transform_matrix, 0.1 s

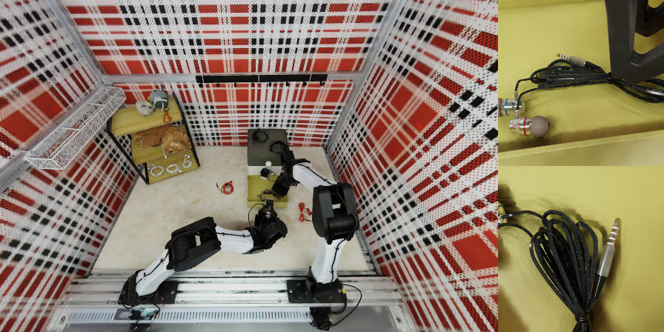R 395 -200 59, 14 25 -96, 86 -51 -1, 34. L 316 -153 31, 92 -15 -35, -17 -99 -2, 28. Camera -51 -69 794, 64 0 -77, -1 -100 -1
right matrix: 0.494 0.858 0.139 0.395 0.821 -0.513 0.251 -0.200 0.287 -0.010 -0.958 0.059; gripper: 0.034
left matrix: 0.346 -0.168 0.923 0.316 -0.074 -0.986 -0.151 -0.153 0.935 -0.016 -0.354 0.031; gripper: 0.028

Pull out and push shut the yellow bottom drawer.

right matrix: 0.493 0.858 0.145 0.395 0.818 -0.513 0.258 -0.200 0.295 -0.009 -0.955 0.062; gripper: 0.035
left matrix: 0.347 -0.163 0.924 0.318 -0.076 -0.986 -0.146 -0.152 0.935 -0.020 -0.355 0.032; gripper: 0.000
